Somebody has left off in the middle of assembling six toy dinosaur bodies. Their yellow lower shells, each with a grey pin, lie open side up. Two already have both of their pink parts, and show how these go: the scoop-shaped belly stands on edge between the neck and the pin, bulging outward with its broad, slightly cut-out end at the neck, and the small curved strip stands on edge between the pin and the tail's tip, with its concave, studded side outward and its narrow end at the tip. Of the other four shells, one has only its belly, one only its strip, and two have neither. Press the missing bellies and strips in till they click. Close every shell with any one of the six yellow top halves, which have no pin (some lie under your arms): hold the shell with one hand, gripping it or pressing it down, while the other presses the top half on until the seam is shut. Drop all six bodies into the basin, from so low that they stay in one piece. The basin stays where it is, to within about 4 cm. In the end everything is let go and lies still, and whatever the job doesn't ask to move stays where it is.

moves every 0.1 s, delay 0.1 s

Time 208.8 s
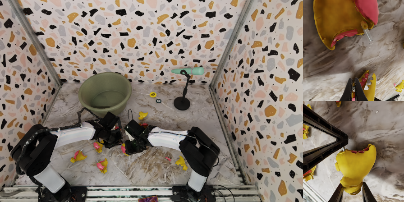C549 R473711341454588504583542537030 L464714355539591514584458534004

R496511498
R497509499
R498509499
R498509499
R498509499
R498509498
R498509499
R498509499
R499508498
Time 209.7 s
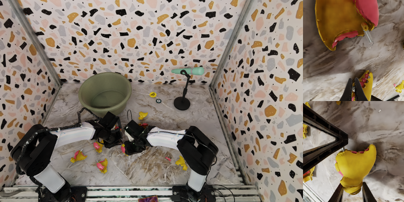C549 R473712341453588504582542538030 L463714355539591514584458534004

R499508498
R499508498
R499508498
R499508498
R499508498
R499509498
R498509499
R498510498
R498512497
R499511497
R499511497
R499511497
R499511497
R499511497
R499511497
R499511497
R499511497
R499511497
R499511497
R499511497
R499511497
R499511497
R499511497499500498514
R499511497499500498510
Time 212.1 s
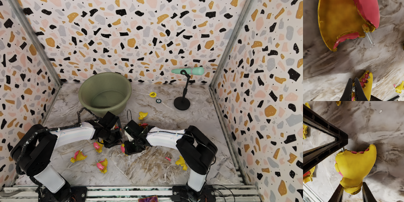C549 R472712341453588503582542538030 L463714355539591515584459535004

R499511497499500498509
R499504497
R499498498 L497501502
R499497500 L497501503
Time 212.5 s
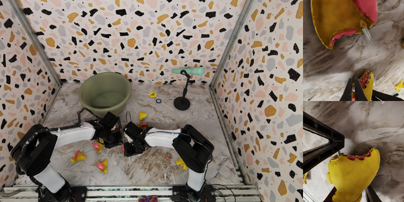C549 R472716340455589502583541538040 L464713355540591513584458534004

R502493499500500500500 L498501502
R506490498499499499500 L498501502
R508482502500498499500 L498501501
R510475507501499500500 L498501502
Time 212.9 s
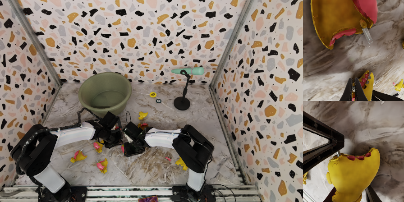C549 R472716340456590502583540538040 L464713355540591513584458534004

R506472516503498500500 L499501501
R503472526504499500500
R499476527504499500500
R499482523503499500500
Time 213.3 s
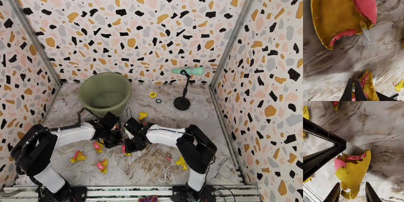C549 R473709345455589504583540538040 L464713355540591514584458534004

R502493513501499499466
R504499507500499498466
R504499504499499498485
R504499504
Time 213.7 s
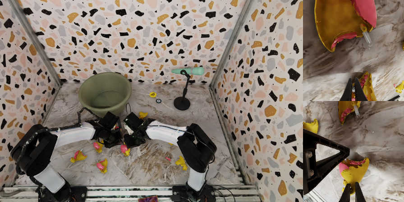C549 R472706348454589505582540540008 L464714355539591515584458534003

R503500504
R503500504
R503500504
R503500504
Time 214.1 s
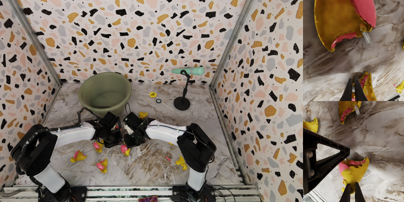C549 R472706348455589504582539541007 L464714355539591515584458533003

R503500504
R503500504
R502500503
R502500503
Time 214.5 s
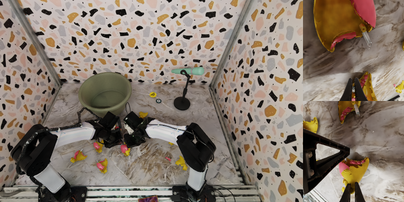C549 R473706348455589503582540541007 L464714356539591515584458534003

R502500503
R502500503
R501500503
R501500503
R501500502
R501500502 L499500498
R501500502 L499500498
R501500502 L499500498
R501500502
R501500502
R501500502
R501501502
R499501503502501500500
R497502504
R496506503
R495509503
R494513501
R494516500
R495518499
R495520497
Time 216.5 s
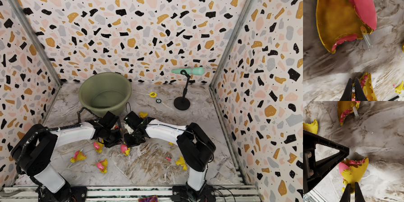C549 R472706348455589504583540540007 L463714356539591515584458534003

R496520497 L501500498
R496520497 L502500498
R496520497 L502500498
R496520497 L502500498
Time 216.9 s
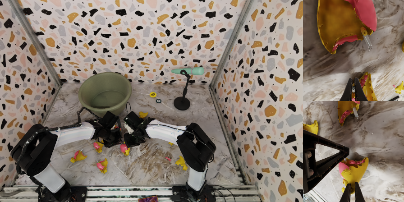C549 R472706349454589504583541539007 L463714356539591515584458534003

R497520497 L502500498
R497520496 L502500498
R497520496 L502500498
R497520497 L502500498
R497520496 L502500498
R497520496 L502500498
R497520496 L502500498
R497520496 L502500498
R497520496 L502500498
R500500500500500500500 L501500498
L501500498
L501500498
hold
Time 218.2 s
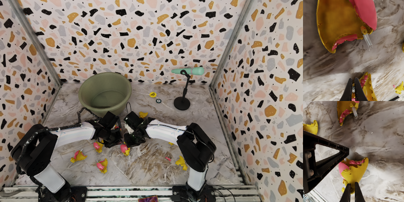C549 R472706348454589504583541539006 L463714356539591515584458535003

R498501501
R498501501
R498501501
R498501501
R498501501
R497501501
R496501502
R494502501
R492503501
R490504501
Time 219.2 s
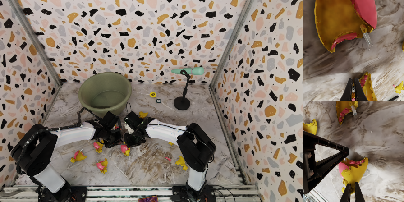C549 R473706348455589504583540538006 L464714356539591515584458535003

R488505500
R487505500
R486506499
R486507499
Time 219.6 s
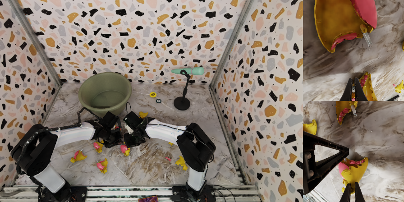C549 R472706348456590504584540537006 L464714356540591515584458534003

R485507498502499502500
R486507498501498502500
R486507499501498502500
R486507499501498503500
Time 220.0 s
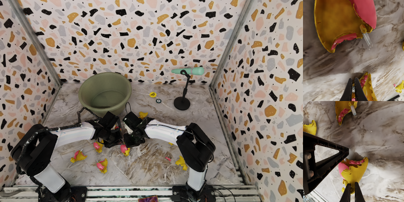C549 R472706348456590505584539537006 L463714356540591515584458533003

R486507498501498503500
R486507498502498503500
R486507498501498503500
R486507499502498503500
R486507499502497503500
R486507498501497503500
R486507498501497503500
R486507499502497503500
R486507498502497503500
R487507498501498503500
R491504500501499502500
R496500501501500501500
R496501500
R496501500
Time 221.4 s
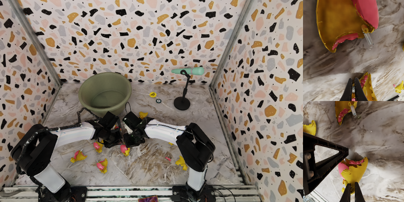C549 R472706348457590505585539536006 L463714356539591515584458534003

R495501500501499501511
R495501500501499501511
R495501500501499501507
R494501496500497502500 L497500507504500501498
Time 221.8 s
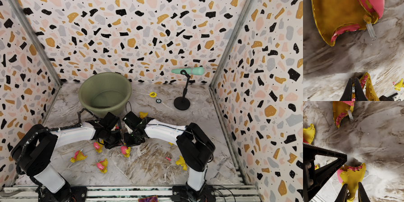C549 R473706350458590508586537534017 L465714353541591511584458535003

R493500492498495502500 L494500512505499502498
R492498489497495504500 L494502512505499503498
R489496490497495505500 L494502512505499503498
R488495491498495506500 L495502511505498503498
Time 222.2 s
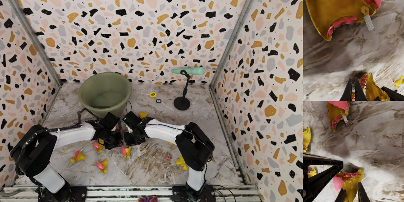C549 R473707351459591509587536534017 L465713352541590510584458534003

R488495492498496506500 L497502509504498502498
R489495492498496506500 L499502505
R490494492498496506500 L500501503
R491494491498496506500 L501501502
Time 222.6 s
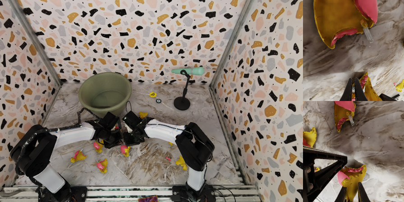C549 R471706351456589508585539534017 L464713355539591514584458534003

R493493492498497506500
R495492493499497505500
R496493493499497504500
R496493493499497504500
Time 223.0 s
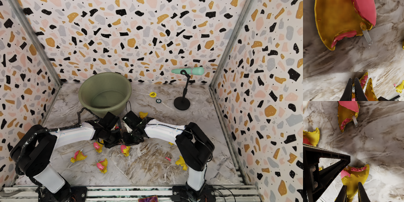C549 R470706350454588507584541535017 L464713355539591515584458534003

R496493493499497504500
R496493493499497504500
R496493493499497504500
R496493492499497504500
R496494493499497504500
R496494495499498504500
R496496496499498503500
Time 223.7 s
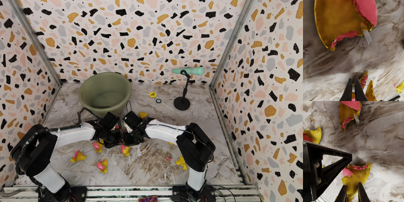C549 R470705349452587506583543535017 L464714355539591515584458534003

R498498499
hold
hold
R502500501 L498501498
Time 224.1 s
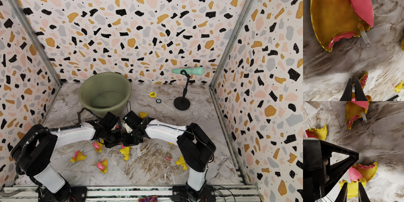C549 R469704348449586504581546536017 L464713356540590515584457534003

R502500501 L498501498
R502500502 L498501498
R502501501 L498501498
R502501502 L498501498
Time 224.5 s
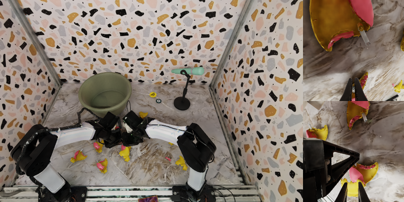C549 R469704349449586504581546536017 L464713355540590515584457534003

R502501501 L498501498
R502501501 L498501498
hold
hold
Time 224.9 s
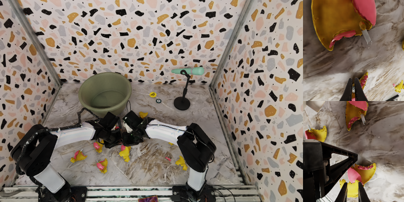C549 R469704349450586505581545536017 L464714355540591515584458534003

hold
hold
R504499498499499499500
R507498498498499498500
R514493502498503497500 L499499501
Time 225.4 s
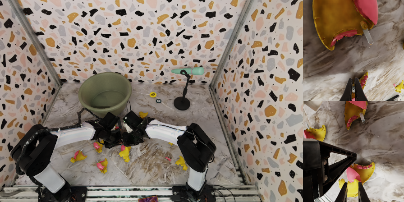C549 R470704348451587504582545536017 L464714355540591514584458534003

R518488506498506497500
R531487512498516494500 L500499503500499500498
R542489516497525491500 L501499505500498500498
R557497516496537487533 L504499509500497500498
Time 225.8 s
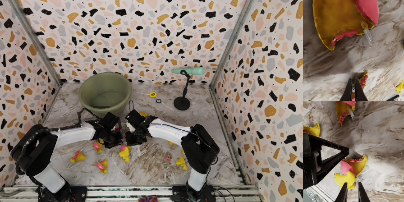C549 R475702349455589506586541531017 L464714355540591514584458534003

R569506513494545484533 L507499513500496500498
R580515510493552481517 L511499517500495500498
R585518510493556479500 L512499519500494501498
R586518510495557479500 L512498519500494501498
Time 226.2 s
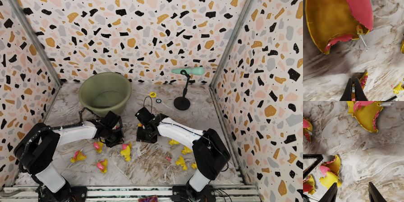C549 R494701354472594518595530493049 L466714357540591514583458537003

R587517510497557479500 L512498518501494501498
R584516508499553480500 L512498518501495501498
R580515507500549481500 L513498517501495501498
R563513503500538485500 L512498516501496500498
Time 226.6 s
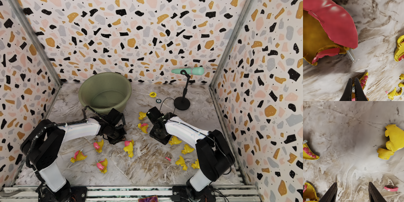C549 R518705358500597523583513445049 L468714362539591516581458541003

R549511501500529488500 L511498513501497500498
R531509498499518491500 L508498509
R520507496499512493500 L506498507
R514507495498508495500 L505498505
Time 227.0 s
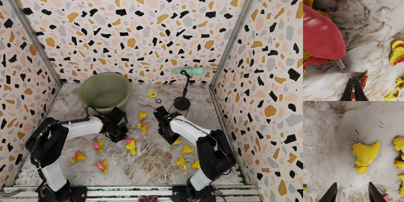C549 R530706360514596523567508426049 L470714364538591517580458543003

R512508494497506495500 L505498505
R511508494497505495500 L505498505
R511508494497504495500 L505498505
R510507495497504496500 L504498504
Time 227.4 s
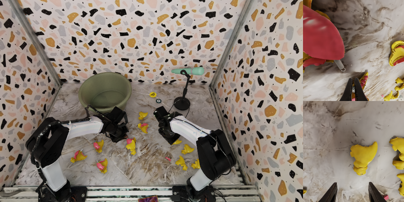C549 R531706360516596523565508424049 L471714365538591517580458543003

R507506496497502497500 L502498503
R504503498 L501499502
R502501499 L501499502
hold
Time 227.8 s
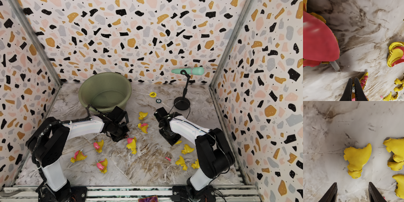C549 R533708359519596520563504422049 L471714366538591518580458543003

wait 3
R497505502501500502500
R496510505501500503500
R497518503500500503500
R498523504499500503500
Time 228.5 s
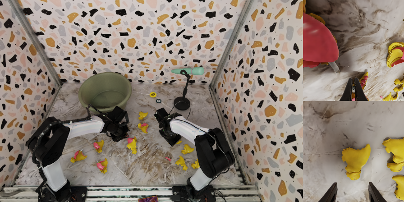C549 R534710359520596519562503422049 L471714366538591518580458543003

R497523502
R496520502500499503500
R494513503500499503500
R494508503500498503500
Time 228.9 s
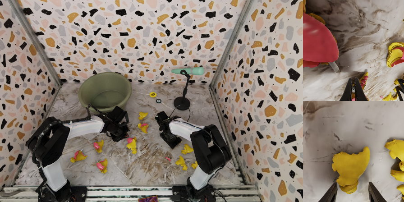C549 R535717357521596517561500421049 L471714366538591518580458543003

R494504504501498503500
R494501503501498503500
R495501502500499503500
R495500502500499503500
